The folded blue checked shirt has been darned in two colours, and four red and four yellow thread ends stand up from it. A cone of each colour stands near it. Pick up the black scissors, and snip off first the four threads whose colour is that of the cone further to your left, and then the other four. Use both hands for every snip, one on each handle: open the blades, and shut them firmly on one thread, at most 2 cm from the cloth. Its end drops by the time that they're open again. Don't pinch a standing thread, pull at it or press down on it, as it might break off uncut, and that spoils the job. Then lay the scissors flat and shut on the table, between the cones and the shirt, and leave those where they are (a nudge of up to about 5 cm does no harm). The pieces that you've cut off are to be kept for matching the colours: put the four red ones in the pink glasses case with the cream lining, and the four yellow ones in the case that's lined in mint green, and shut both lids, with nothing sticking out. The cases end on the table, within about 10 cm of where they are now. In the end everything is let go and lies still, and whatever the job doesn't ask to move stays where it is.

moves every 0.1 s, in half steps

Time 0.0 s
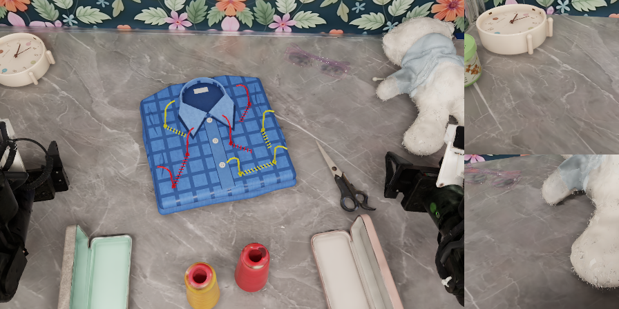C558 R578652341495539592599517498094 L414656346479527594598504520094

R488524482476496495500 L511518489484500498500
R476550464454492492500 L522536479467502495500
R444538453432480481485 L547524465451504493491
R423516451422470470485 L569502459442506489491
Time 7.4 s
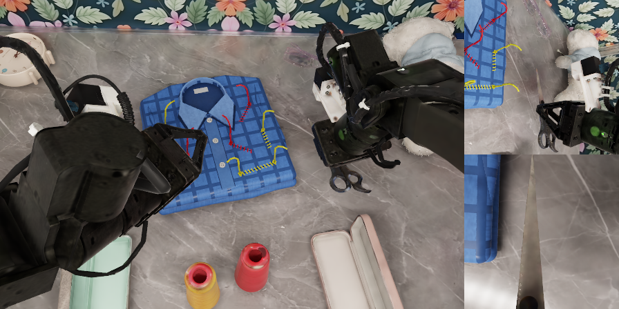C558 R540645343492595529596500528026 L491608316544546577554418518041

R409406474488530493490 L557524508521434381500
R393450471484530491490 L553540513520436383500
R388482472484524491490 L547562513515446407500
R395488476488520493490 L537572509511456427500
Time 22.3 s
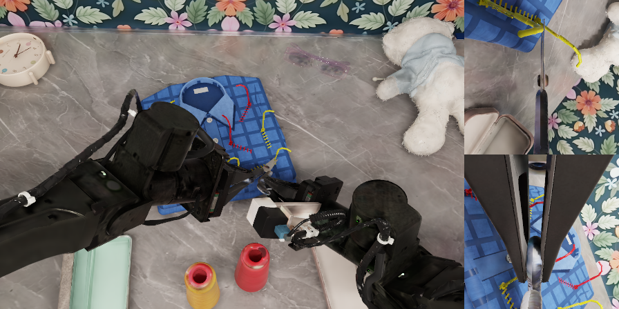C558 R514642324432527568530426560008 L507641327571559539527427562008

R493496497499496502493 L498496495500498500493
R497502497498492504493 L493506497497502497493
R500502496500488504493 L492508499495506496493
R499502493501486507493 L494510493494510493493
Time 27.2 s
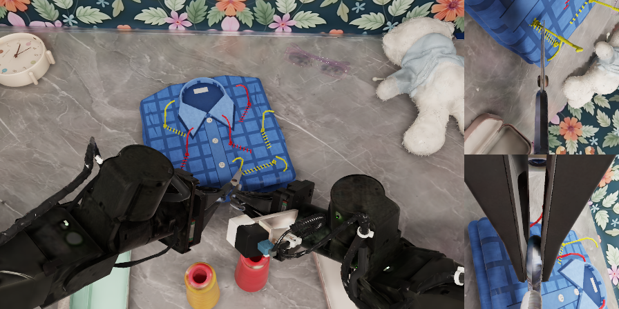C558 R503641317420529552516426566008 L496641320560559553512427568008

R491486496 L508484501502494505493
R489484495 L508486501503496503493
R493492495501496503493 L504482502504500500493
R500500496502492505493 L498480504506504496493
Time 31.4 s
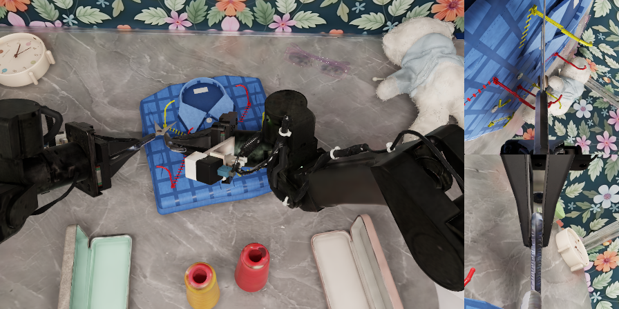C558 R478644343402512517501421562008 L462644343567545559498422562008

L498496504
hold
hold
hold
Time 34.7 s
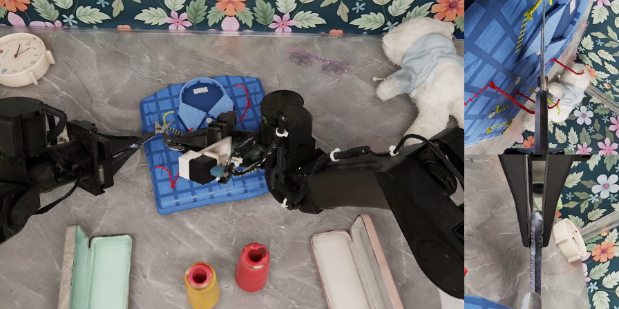C558 R477644344404514522502421561008 L463643344564547561499421562008

R500502496
R500502496
R498502495
R498502495 L499502497
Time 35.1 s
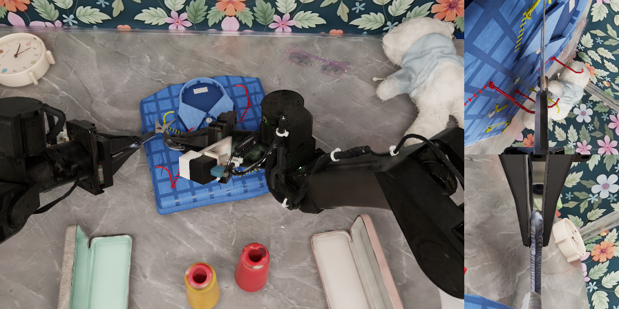C558 R477644344404514522502420561008 L462643344565546560499421561008

R498502495 L499502497
R498502495
R498502495
R499502497
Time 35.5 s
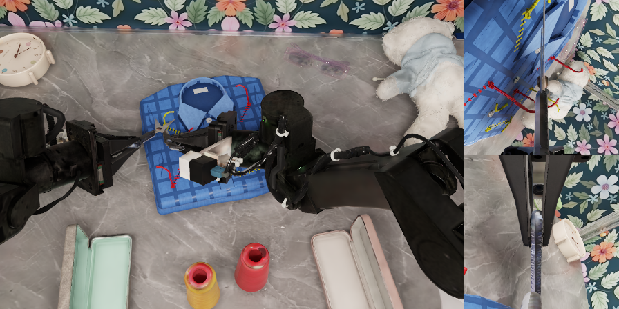C558 R477644344404514522502420560008 L462644344565546560499421561008

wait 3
R495494481496498500493 L500496485496500500493
R492486462496496500493 L501492472494502500493
R495468455494500500493 L500472452492508499493
R497446454496504500493 L501448440492514499493
R501422461497516501493 L503422441494526500493
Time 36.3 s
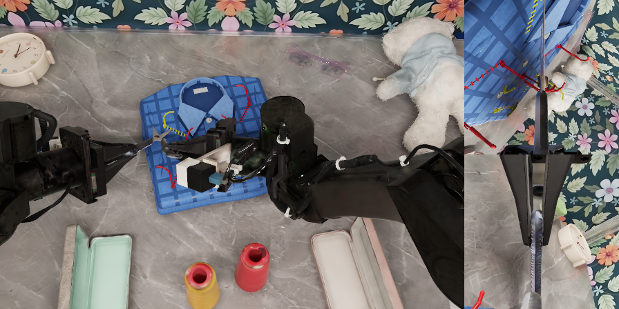C558 R477640338404515522502423564008 L462640338567547557499423564008

R506412474497530503493 L506410444494538500493
R527414498498544504493 L527418472495548502493
R545424516498552506493 L545434490495552502493
R574454524494558504493 L574462504492554503493
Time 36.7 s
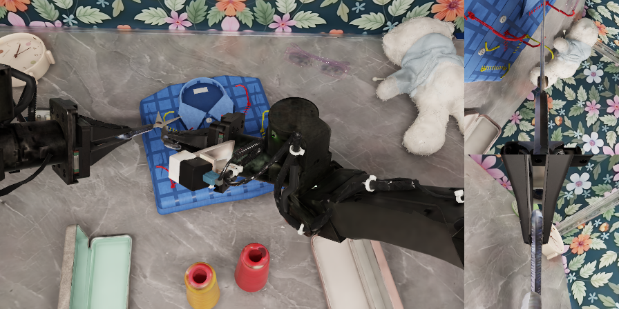C558 R479628334407512535513422561008 L463627337575547546509423563008

R596478524492560503493 L594484508490556503493
R609486523492562503493 L606494505490558503493
R612484522494562504493 L607492503492558503493
R596486524501558507493 L594502508497558503493
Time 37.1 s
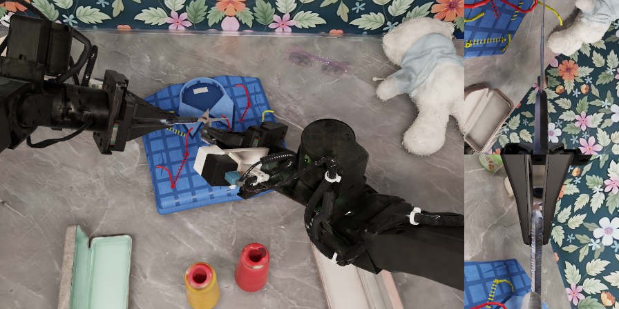C558 R495626336422514561532425558008 L480626343585549520529426560008

R579492524504556510493 L582516510497558501493
R546514519504544510493 L558540522499548502493
R524528516506532511493 L542554530499538502493
R513534521505520509493 L527556528501524503493
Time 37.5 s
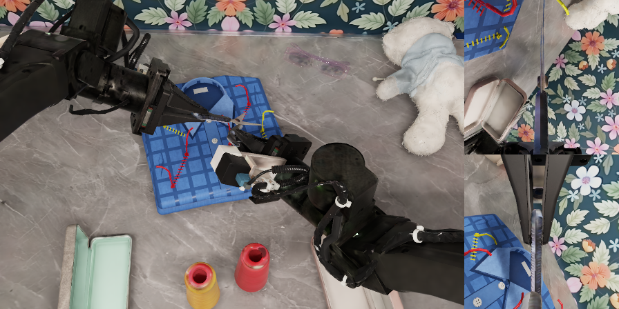C558 R503633339437515576544426551008 L490633349587549500542427554008

R512536524506512507493 L523552529502516501493
R513528521507504505493 L522538526502508501493
R517524522507502503493 L524528525504506500493
R515516517506500502493 L520520519
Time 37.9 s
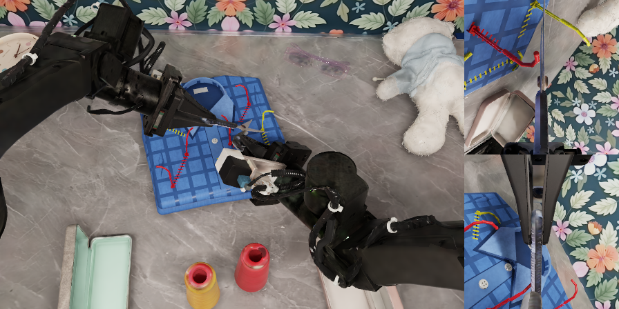C558 R505641342440516578546427551008 L493641352587550496544428553008

R513512512 L517512516502504501493
R508502507 L513502510
R505498504 L510498506
R500496500 L506496500
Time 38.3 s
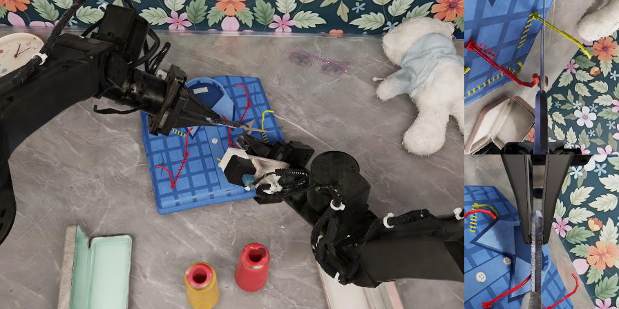C558 R506643343440516578547427550008 L494642354587550496544427553008

R501494498 L504496500
R501494498 L506496500
R501494498 L506496500
R498496499 L504498500
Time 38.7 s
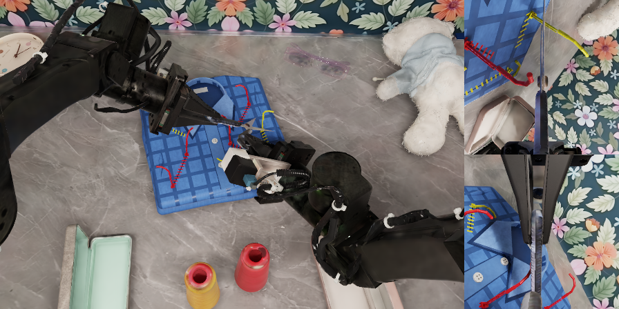C558 R507642343440514579547427549008 L495642354587550496545427552008

hold
hold
hold
hold
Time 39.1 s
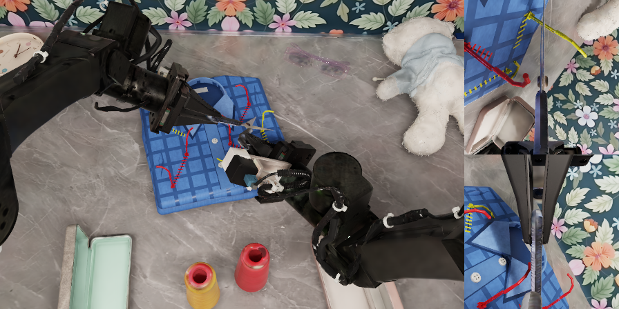C558 R507642344440514579547426549008 L495642354586550496545427551008

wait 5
R491494490499502497493 L500500489502498501493
R484488481497504497493 L499498480
R486488481497504497493 L498498480
R488482487 L500488485
R491482490 L500488489
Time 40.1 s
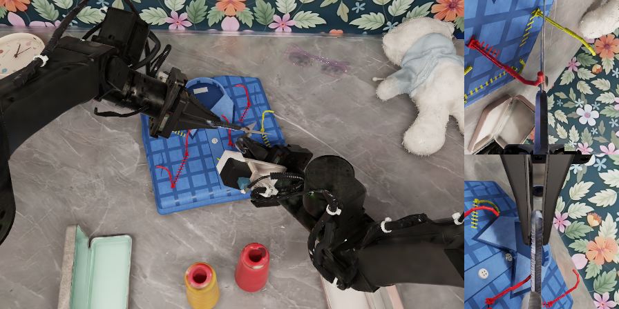C558 R506643342443517580547426549008 L494643353587549495544427551008

R492482493 L501488492
R494490498493510495493 L502486501508486507493
R500498504486520488493 L503484510514476512493
R494494508483528484493 L505482504519468517493
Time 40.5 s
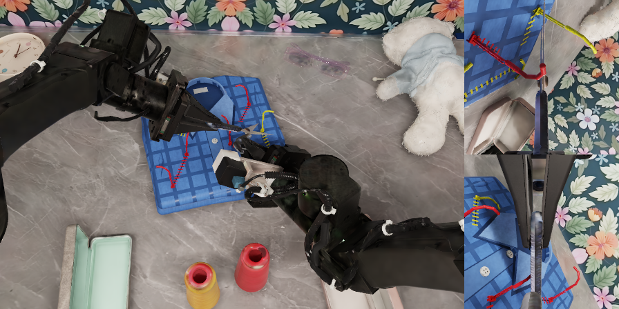C558 R505643342447521582546426549008 L495642352586552500544427552008

R492492510482530482493 L506484502520464519493
R490490509485526485493 L504486500518468518493
R493486508487522488493 L504488502515472515493
R491482507492516493493 L507490499511480511493
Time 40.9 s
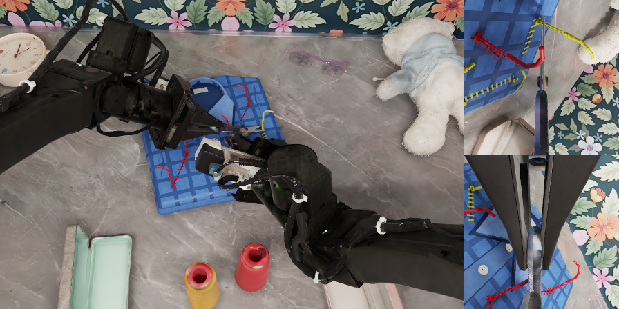C558 R502642343456529585547426549008 L496641350581558512544427552008

R484478507495510496493 L506492490508486507493
R488478504498506499493 L503494493507490505493
R488478502 L500494494505492504493
R488478502 L500494496503494503493
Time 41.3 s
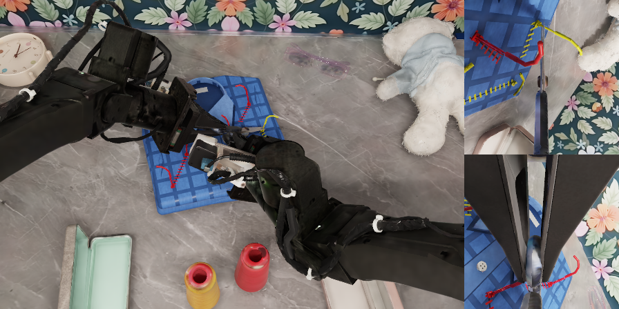C558 R502641344462532586546426548008 L497641349579559517544427552008

R488478502 L499494497
R495476502506496507493 L491496501498500499493
R502474505510492508493 L484500507496502498493
R503474503511490511493 L487500505495506496493
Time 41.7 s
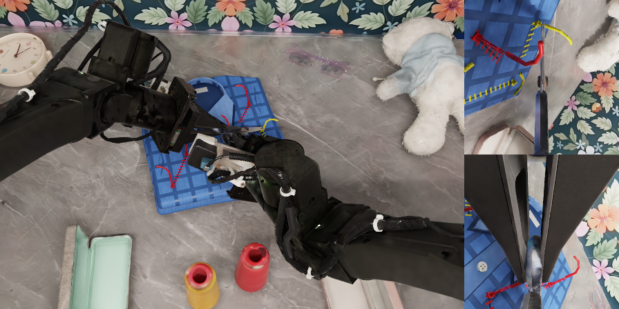C558 R501641344461532586546426549008 L496641349579559517544427552008

R504476502513490512493 L490500504493508495493
R505478498513488512493 L492504503494512493493
R509480499514490512493 L495506502492514493493
R508480497515484515493 L494508500489520489493
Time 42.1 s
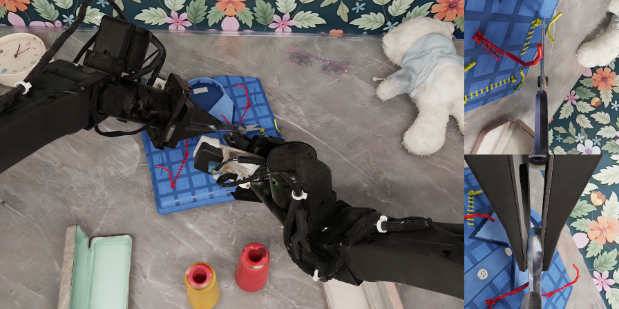C558 R502641343455528585546426549008 L495641350580558513544427552008

R504480495519478517493 L493508495486524486493
R517496496518480514493 L491510507486524486493
R527512498515484511493 L489512517486524486493
R514502493510488508493 L486498507492518488493
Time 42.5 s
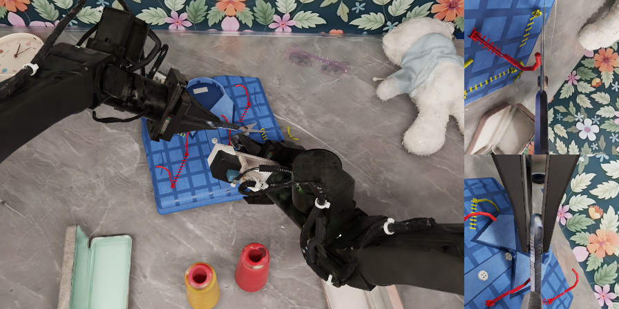C558 R505641343446521582547427550008 L494641352585553501545428553008

R497490481507492505493 L481482499497510490493
R484472472504492502493 L470464479496504494493
R479456468503492499493 L464454468495502496493
R475436455502486496493 L461424463496496494493
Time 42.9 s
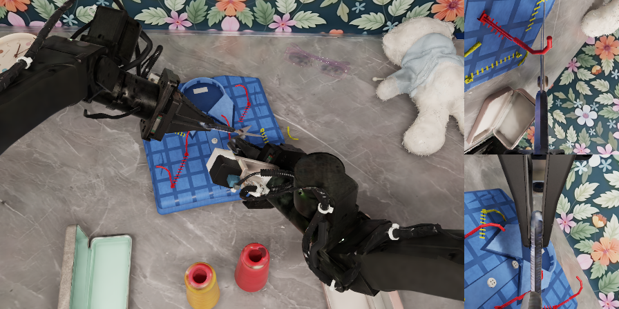C558 R502638339443521580546428552008 L491638349586551497544429555008

R472424447499480493493 L458404461499490493493
R474426448497476490493 L460398460499482493493
R477434452494474489493 L466400462499478493493
R466446445496472490493 L455422451499474493493
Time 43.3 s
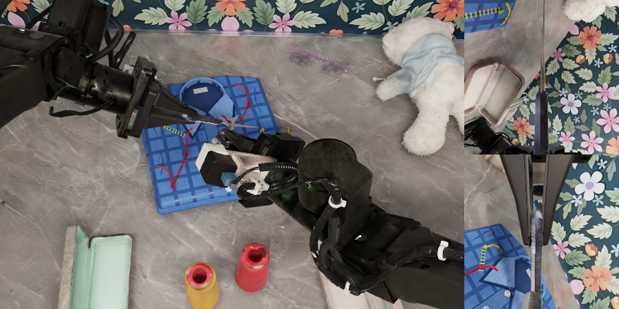C558 R498623332436520574541427555008 L486623342587549503538428557008

R455452441497472490493 L444438440499474491493
R439474427499472493493 L428464423499474491493
R432484423499472493493 L421480414499474491493
R429492421500472494493 L419490408499474491493
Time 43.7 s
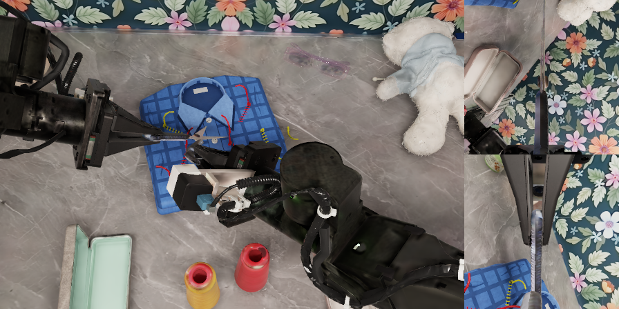C558 R488618320425522563530427562008 L474619328587547516528428564008

R426490422500474494493 L420494411499474491493
R432500429503472497493 L430506424501474492493
R435512437503470497493 L435524437501474492493
R450536454504470502493 L451548462503472493493
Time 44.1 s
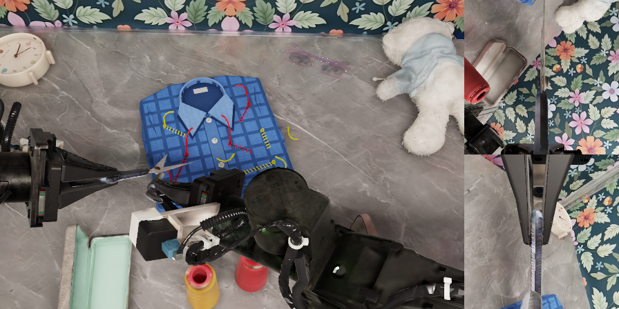C558 R477619308417525550518427566008 L462620314585544528515428567008

R461548469505470504493 L463560485509470493493
R481562488507474505493 L483566504511478494493
R491564501506480507493 L494566515513482495493
R501552518506486507493 L502552531512490496493
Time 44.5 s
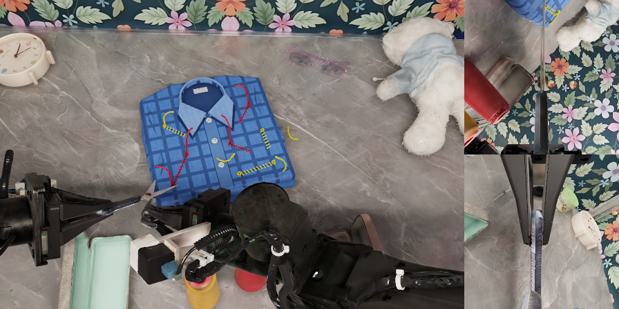C558 R475632306413528541508427568008 L459634310583542537506428570008

R506544526504490506493 L508542538512494498493
R509532532505496504493 L509528541509498499493
R510532528503496503493 L509528536506500500493
R510526523 L507522525504500500493
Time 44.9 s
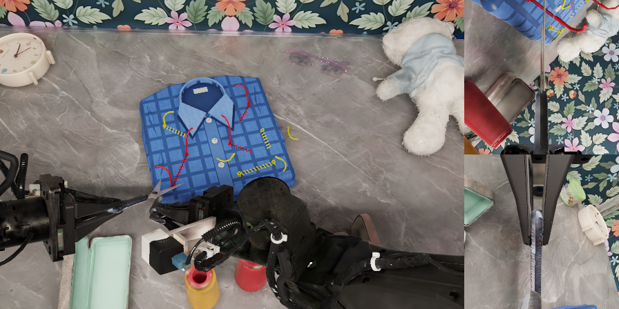C558 R476639311413528540507427568008 L461640314582542538504428570008

R510524517501500503493 L507520514503500499493
R507516509 L504512506
R506510507 L503506503
R506506507 L503504503
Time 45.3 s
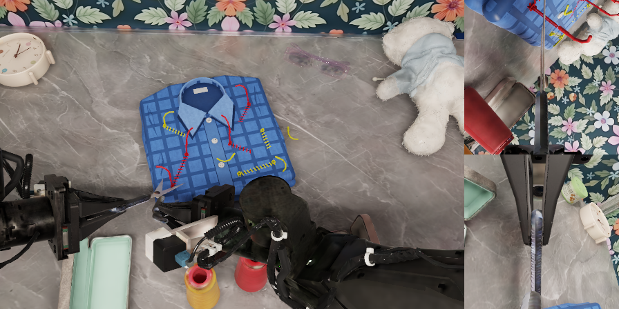C558 R476640312413528539507427568008 L461642315582542538504428570008

R506506507 L503502503
R506506507 L503502503
R504504506
R503502503
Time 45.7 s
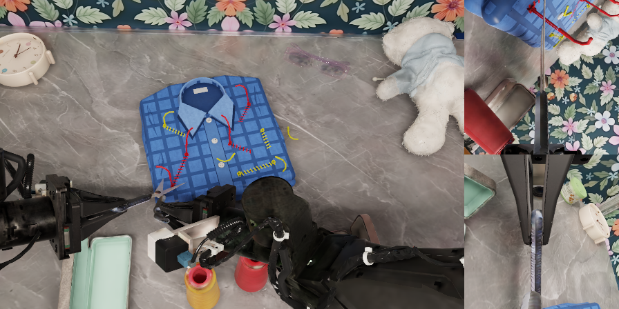C558 R477641312412527539507427568008 L461642316582542538504428569008

hold
hold
hold
hold
R501504503496516488493 L495500507499484508493
